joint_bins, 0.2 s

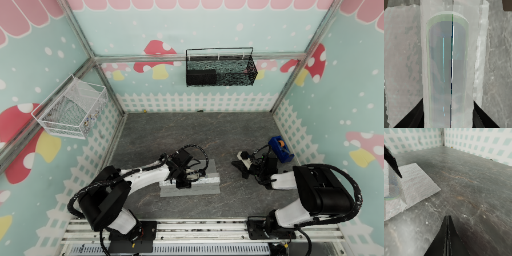R joints -4 94 18 36 -51 -32, 301 -191 45, 52 75 -41, 82 -57 -1, 0. L joints -43 93 49 -28 14 44, 212 60 26, 6 -37 -93, -100 -5 -4, 54. Camera -58 45 796, 63 0 -77, -1 -100 0

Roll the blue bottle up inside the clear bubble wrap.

128 128 128 128 128 128 0 128 128 128 128 128 128 116
